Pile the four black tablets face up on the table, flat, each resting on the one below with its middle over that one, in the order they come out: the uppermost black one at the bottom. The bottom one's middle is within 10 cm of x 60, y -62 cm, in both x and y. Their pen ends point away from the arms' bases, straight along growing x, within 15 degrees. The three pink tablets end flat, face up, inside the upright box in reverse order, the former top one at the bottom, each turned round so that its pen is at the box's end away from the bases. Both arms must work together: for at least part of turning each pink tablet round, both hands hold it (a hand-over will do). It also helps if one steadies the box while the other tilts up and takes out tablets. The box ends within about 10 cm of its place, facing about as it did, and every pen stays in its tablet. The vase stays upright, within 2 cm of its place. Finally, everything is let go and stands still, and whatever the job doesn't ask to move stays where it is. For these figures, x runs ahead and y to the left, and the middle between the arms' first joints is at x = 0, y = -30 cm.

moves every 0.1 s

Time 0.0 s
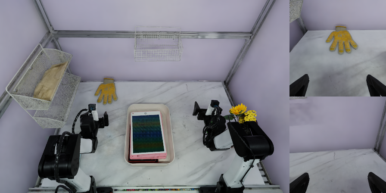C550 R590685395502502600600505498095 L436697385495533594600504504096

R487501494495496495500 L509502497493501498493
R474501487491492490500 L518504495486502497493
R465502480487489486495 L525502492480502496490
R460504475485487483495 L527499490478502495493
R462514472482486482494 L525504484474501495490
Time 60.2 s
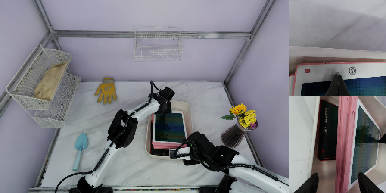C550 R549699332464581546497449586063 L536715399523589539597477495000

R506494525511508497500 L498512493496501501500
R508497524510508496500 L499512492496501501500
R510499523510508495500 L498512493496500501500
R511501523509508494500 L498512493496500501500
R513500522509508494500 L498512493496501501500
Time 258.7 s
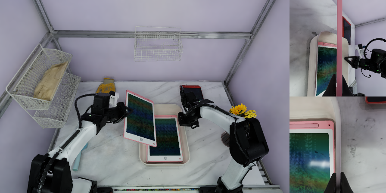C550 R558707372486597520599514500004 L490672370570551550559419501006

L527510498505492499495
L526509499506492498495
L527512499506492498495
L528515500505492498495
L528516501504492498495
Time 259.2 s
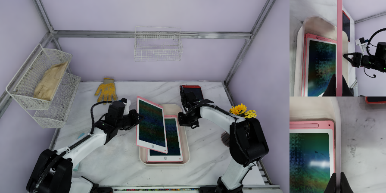C550 R559707372486597520599514500004 L502678365570550551558419499006

L529518503503492499495
L529517505503492499495
L526513507504493498495
L522513508504493498495
L518510509504493498495
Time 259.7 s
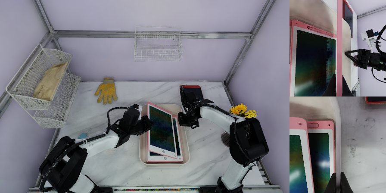C550 R559707372486597520599514500004 L517688362570552549559419500006

L515508508504493498495
L512505508504494498495
L508502508504494498495
L504501508504495498495
L503501507503495499495
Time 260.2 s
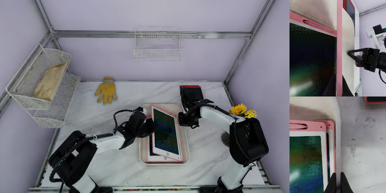C550 R559707372486597520599514500004 L522693362570552548560420500006

L502501506503495499495
L502502505503495499495
L502502505503495499495
L501503505502496500495
L499503505502495500495
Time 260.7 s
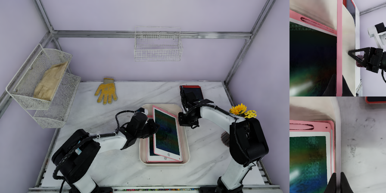C550 R559707372486597520599514500004 L524695362571552548560420500006

L498502505502495500495
L497502504501495500495
L497502504501495500495
L497501504501495500495
L497501504501495500495
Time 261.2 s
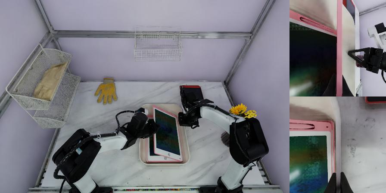C550 R559707372486597520599514500004 L524695362570552548559420500006

L497501504501496500495
L497501503501497500495
L497501502
L498501501
hold
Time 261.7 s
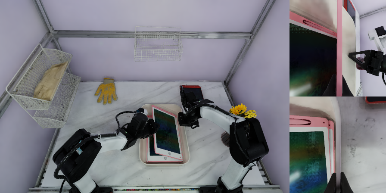C550 R559707372486597520599514500004 L523695363569551551559419501006

hold
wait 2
L501502498499501503517
L502503497499502506517
L500507496497504511535
L499511495495506517522
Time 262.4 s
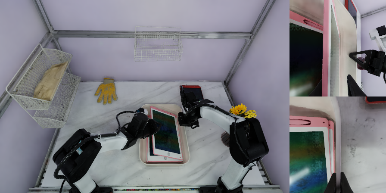C550 R559707372486597520599514500004 L524695363568554550562421501037

L496517494493507522528
L493524492492507526517
L489532490491506530520
L486536488491506532511
L485536488492505533513
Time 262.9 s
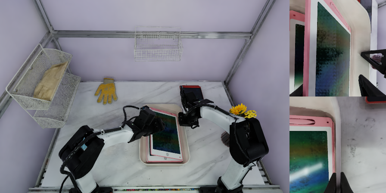C550 R559707372486597520599514500004 L524700363555571544579438501071

L484534488493504533508
L484531489494503532510
L484528489495502529506
L483523490496502526500
L482519491496501526500
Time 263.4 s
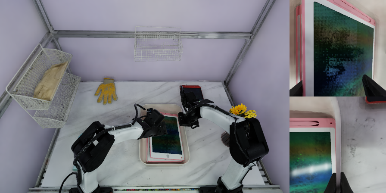C550 R559707372486597520599514500004 L523709362534585540593463501082

L483516491496501527500
L485513491497501524500
L482508490497502526500
L480502489496502529500
L481500490496502525500
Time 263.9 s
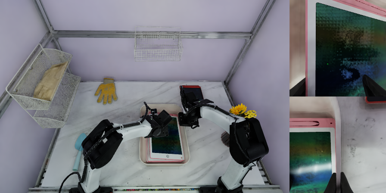C550 R559707372486597520599514500004 L522711362513591540599485502082

L482501490496502519500
L482503490497502513500
L483504491496502511500
L487504491496502509500
L488503492496502508500
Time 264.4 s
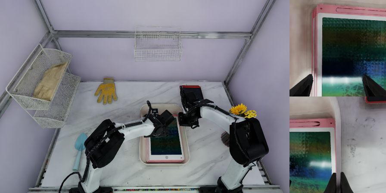C550 R559707372486597520599514500004 L520710361507591540600492501082

L488504492497501508500
L489504492497501507500
L490505493497500506500
L493504495497500504500
L495503498498500503500
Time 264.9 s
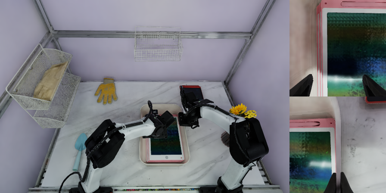C550 R559707372486597520599514500004 L518711359502593538600498500082

L498501499
hold
hold
hold
hold
L501485501
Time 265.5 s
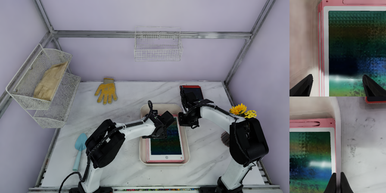C550 R559707372486597520599514500004 L517711359500593537600500500082

L501470501
L501462501
R499500500501500500514 L499456499
R499500500501500500513 L496452496
R499500500500500500510 L494452495
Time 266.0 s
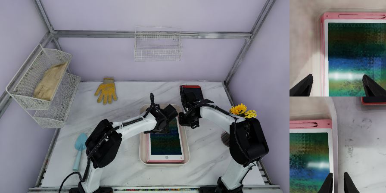C550 R560707372489597521599512499016 L519701361500593537600500500082

R497501498499499502514 L487449493
R496500498499499503514 L479449490
R496500498499499503508 L474450490
R496500498 L469452490
R497501498 L464456491
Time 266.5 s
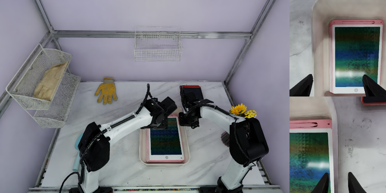C550 R559707372488597521599512499030 L514684359500593537600500499082

R497500498 L459459490
R498501499 L469469491
R501486496 L481481492
R504472493 L491492493
R504470494 L495496495
